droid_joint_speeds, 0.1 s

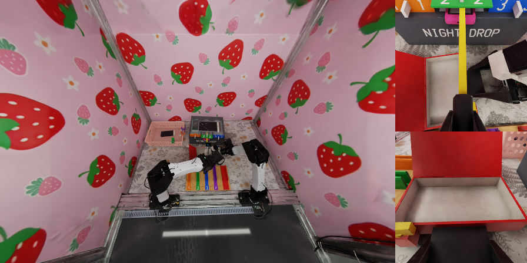R joints 19 124 56 13 -64 -51, 334 -36 16, -3 94 -35, 100 3 -1, 60. L joints -63 97 68 -32 -37 -48, 271 4 130, 71 -6 -70, -8 -100 0, 20. Camera -119 87 893, 63 -2 -77, -3 -100 0

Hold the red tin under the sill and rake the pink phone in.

[0.00, 0.00, 0.00, -0.01, -0.01, 0.00, 0.79, -0.01, 0.01, 0.01, -0.01, -0.01, -0.01, 1.00]
